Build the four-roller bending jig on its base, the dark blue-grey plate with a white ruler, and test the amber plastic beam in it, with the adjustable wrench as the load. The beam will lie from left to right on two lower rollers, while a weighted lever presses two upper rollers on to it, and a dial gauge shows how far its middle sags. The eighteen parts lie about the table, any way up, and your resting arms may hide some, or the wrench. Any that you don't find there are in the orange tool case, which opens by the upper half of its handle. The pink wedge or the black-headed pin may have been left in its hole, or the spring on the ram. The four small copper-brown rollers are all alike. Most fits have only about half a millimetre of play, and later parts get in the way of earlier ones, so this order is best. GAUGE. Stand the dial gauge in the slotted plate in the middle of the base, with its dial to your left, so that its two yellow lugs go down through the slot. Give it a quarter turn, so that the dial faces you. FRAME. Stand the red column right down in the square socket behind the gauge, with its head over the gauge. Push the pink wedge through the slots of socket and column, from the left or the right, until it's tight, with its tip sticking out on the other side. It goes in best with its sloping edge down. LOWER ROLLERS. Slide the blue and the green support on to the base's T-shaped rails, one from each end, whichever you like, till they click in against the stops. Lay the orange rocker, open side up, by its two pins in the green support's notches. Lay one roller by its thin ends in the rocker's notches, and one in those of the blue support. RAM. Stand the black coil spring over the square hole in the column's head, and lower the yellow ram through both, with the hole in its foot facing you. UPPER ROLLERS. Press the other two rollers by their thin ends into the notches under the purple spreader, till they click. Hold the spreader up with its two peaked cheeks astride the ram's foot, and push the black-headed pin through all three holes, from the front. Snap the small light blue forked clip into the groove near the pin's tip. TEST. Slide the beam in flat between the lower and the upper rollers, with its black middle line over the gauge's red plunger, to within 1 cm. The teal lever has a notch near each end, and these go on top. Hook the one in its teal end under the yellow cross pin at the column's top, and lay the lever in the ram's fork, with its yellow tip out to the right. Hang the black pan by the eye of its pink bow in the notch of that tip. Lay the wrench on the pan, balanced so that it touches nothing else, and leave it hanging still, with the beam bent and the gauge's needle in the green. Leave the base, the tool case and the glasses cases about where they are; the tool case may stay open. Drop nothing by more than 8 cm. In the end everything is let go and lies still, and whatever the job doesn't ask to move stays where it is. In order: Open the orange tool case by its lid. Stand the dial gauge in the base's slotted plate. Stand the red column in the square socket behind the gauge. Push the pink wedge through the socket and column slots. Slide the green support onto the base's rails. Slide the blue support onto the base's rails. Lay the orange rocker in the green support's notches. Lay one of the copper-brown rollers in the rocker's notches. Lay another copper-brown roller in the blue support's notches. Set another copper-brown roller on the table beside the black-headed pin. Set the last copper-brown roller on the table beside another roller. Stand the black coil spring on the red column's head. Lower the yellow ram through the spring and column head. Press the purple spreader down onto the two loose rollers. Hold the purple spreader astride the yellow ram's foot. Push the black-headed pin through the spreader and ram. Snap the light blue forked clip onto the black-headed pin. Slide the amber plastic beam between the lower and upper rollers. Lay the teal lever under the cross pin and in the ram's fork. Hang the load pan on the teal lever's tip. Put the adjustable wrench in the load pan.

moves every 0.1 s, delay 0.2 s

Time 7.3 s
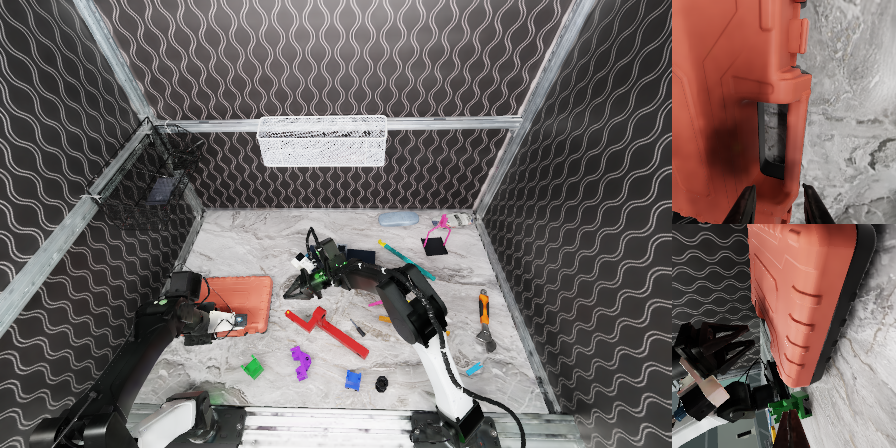C548 R454698352409532472530595509000 L411697329501596527505527404033

R487502502499498506500 L499507493
R489506500498498505500 L499507493499501501500
R491506500498498504500 L499507493
R492505501499498504500 L499506494
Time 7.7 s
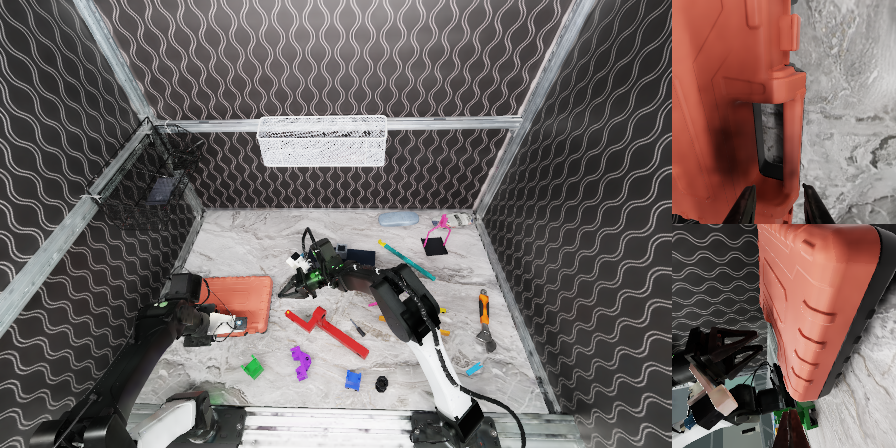C548 R451699353409528471527596509000 L411698328501596527504527404033

R493505501499499504500 L499506494
R493506500499499503500 L499505494
R495505500 L499505494
R496504500 L500504495
